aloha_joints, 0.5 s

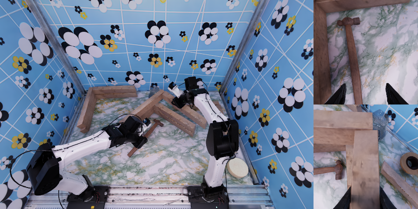R joints 10 109 96 -42 -21 -31, 476 -160 194, 48 44 -76, 73 -69 6, 35. L joints -46 84 58 -30 -1 0, 259 36 132, 38 -39 -84, -72 -70 0, 61. Camera -118 -59 882, 64 1 -77, 1 -100 -1
[-0.810, 1.459, 1.005, -0.519, -0.010, -0.006, 0.66, 0.181, 1.895, 1.676, -0.725, -0.359, -0.549, 0.37]

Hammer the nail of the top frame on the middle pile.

[-0.810, 1.459, 1.005, -0.519, -0.010, -0.006, 0.64, 0.258, 1.998, 1.778, -0.727, -0.397, -0.568, 0.00]
